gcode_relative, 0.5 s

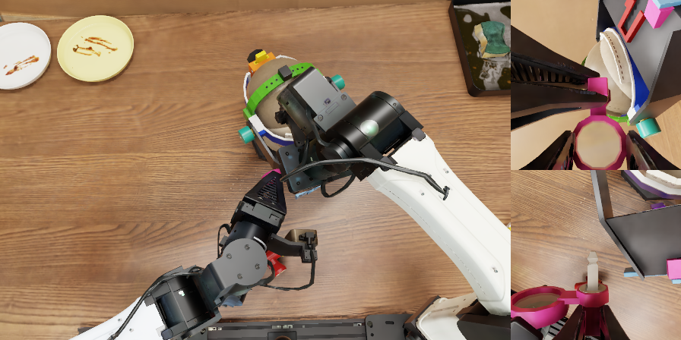R 250 -18 239, 10 29 -95, 32 -92 -25, 11. L 236 19 240, 89 -39 -23, -15 23 -96, 33. Camera 36 34 888, 33 1 -94, -3 -100 -3

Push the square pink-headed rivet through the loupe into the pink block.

T1 G91 G1 X0.9 Y-0.8 Z0.5 A0.0 B-0.2 C-0.2 S0.0
T2 G91 G1 X0.0 Y0.0 Z0.0 A0.0 B0.0 C0.0 S45.6
